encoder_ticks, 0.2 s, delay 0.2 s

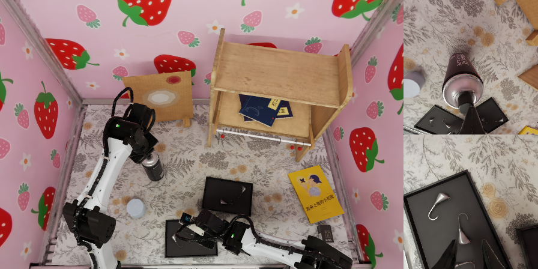R joints 63 88 42 -10 -3 -5, 158 16 62, 21 52 -83, 93 -36 0, 33. L joints -17 114 117 -82 0 -63, 396 190 216, 19 -6 -98, 71 -68 18, 0. Camera 0 0 1085, 47 0 -88, -1 -100 0
2760,3045,2526,1932,2012,1987,33,1858,3340,3381,1114,2044,1329,0

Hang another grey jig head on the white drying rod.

2760,3047,2522,1936,2015,1990,32,1858,3340,3381,1114,2044,1329,0
